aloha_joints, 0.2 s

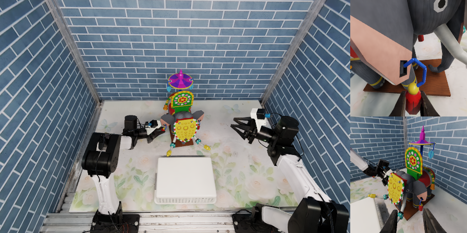R joints -10 68 46 14 -70 -8, 325 -206 302, 50 86 -5, 86 -51 0, 34. L joints -5 114 55 29 59 41, 428 119 102, 36 -90 -26, -92 -30 -25, 19. Camera -123 63 882, 64 -2 -77, -1 -100 1
[-0.094, 1.985, 0.962, 0.514, 1.030, 0.708, 0.21, -0.175, 1.192, 0.795, 0.237, -1.229, -0.143, 0.37]

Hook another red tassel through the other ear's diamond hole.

[-0.088, 1.995, 0.970, 0.505, 1.052, 0.715, 0.13, -0.175, 1.192, 0.795, 0.237, -1.229, -0.143, 0.37]
